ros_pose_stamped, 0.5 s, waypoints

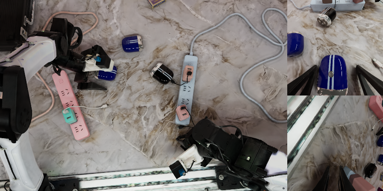R 111 -112 36, 20 50 -84, 78 44 44, 23. L 353 110 16, -19 -72 -67, -97 25 -1, 93. Camera 73 13 813, 24 -3 -97, -9 -100 1
right_pose: {position: {x: 0.1105, y: -0.1117, z: 0.0363}, orientation: {x: -0.451, y: -0.847, z: -0.279, w: 0.033}}
right_gripper: {position: 0.0225}
left_pose: {position: {x: 0.3528, y: 0.1096, z: 0.0163}, orientation: {x: 0.557, y: -0.724, z: 0.250, w: 0.321}}
left_gripper: {position: 0.0934}

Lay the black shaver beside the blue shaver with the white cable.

right_pose: {position: {x: 0.1121, y: -0.1192, z: 0.0689}, orientation: {x: -0.473, y: -0.831, z: -0.292, w: 0.006}}
right_gripper: {position: 0.0233}
left_pose: {position: {x: 0.3554, y: 0.1142, z: 0.0431}, orientation: {x: 0.556, y: -0.726, z: 0.246, w: 0.320}}
left_gripper: {position: 0.0936}
